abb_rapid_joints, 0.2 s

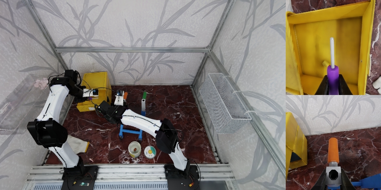R joints 62 119 109 -46 59 51, 364 57 244, 89 -16 -43, -17 -98 0, 22. L joints 4 104 108 -76 12 88, 400 298 237, 32 -18 -93, -95 -10 -31, 16. Camera -119 -61 903, 63 -1 -77, -1 -100 1
T_ROB_R: MoveAbsJ [62.1,119.1,109.2,-45.7,58.9,50.8], vmax, fine, tool0;
T_ROB_R: g_MoveTo 22.1;
T_ROB_L: MoveAbsJ [4.2,103.7,108.0,-75.9,11.8,87.6], vmax, fine, tool0;
T_ROB_L: g_MoveTo 16.1;

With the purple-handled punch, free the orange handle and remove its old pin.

T_ROB_R: g_MoveTo 16.2;
T_ROB_L: MoveAbsJ [4.9,101.7,107.0,-74.1,11.7,88.4], vmax, fine, tool0;
T_ROB_L: g_MoveTo 9.5;
